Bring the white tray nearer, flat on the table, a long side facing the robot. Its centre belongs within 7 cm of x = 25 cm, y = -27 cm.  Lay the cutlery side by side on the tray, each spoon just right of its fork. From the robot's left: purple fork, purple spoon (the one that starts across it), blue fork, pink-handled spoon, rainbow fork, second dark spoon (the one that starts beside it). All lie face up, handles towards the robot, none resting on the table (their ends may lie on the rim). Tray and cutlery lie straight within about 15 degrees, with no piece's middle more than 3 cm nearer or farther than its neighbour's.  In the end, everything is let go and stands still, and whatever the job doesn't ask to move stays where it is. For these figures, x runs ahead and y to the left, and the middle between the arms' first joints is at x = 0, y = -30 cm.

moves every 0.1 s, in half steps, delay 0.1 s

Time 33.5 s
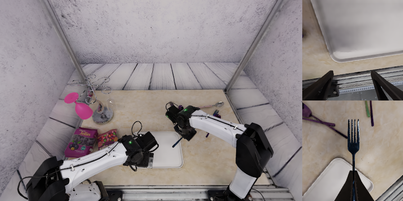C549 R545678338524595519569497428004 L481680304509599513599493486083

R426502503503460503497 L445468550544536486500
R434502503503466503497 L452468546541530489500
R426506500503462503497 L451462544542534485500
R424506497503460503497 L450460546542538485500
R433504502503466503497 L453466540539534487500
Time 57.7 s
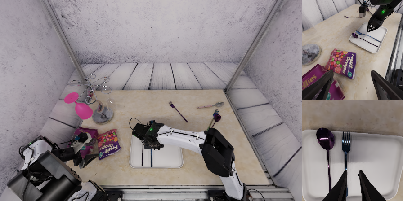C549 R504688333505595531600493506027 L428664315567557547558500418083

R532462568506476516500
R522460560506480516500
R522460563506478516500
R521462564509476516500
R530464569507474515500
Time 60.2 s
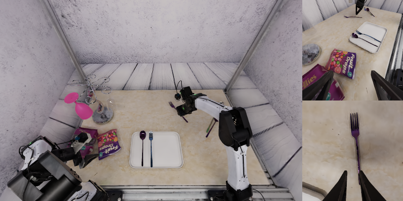C549 R550689386487594533591498542027 L428664315567557547558500418083

R497488537506484510500
R499488535506486510500
R504486533506488510500
R499484533508490509500
R498484531508490509500
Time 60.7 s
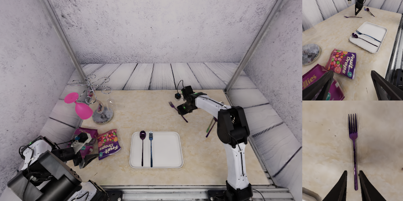C549 R552691390485594532588498547027 L428664315567557547558500418083

R495484531506490510500
R496482529506490510500
R495480525506490510500
R493478519506492510500
R492478518506492510500
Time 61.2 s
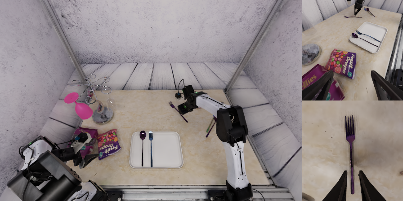C549 R553692392484594531587498549027 L428664315567557547558500418083

R489478518506494510500
R490478516508494509500
R492480515506496508500
R496486511504496505500
R496488511505498503500
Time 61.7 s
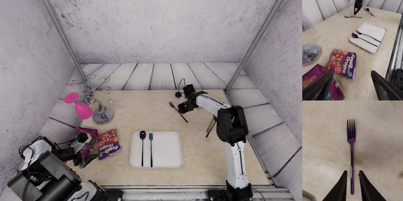C549 R552691394480593532586501551027 L428664315567557547558500418083

R498492507
hold
hold
hold
R491518505
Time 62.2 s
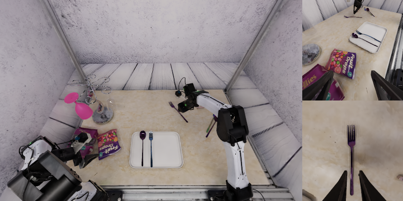C549 R551689395479592534586501551027 L428664315567557547558500418083

R482536513499498498500
R482544516
R486544515
R486534512
R483522514
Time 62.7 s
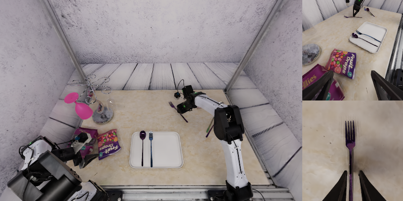C549 R551697396480593532586501551027 L428664315567557547558500418083

R483516517
R483516514
R485514510
R487508506
R488506505
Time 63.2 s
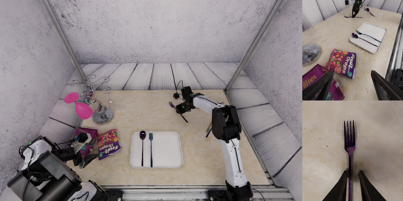C549 R550699399479592533586501552027 L428664315567557547558500418083

R490506501
R490506501
R490506501
R490506501
R493504501
R497506500500502500473
R502506499499502498473
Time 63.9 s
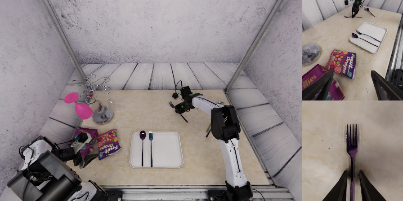C549 R548699399479592534585501553010 L428664315567557547558500418083

R504506499499502498491
R506506498
R505506496
R503506497
R503486497
R503466497
R503428497
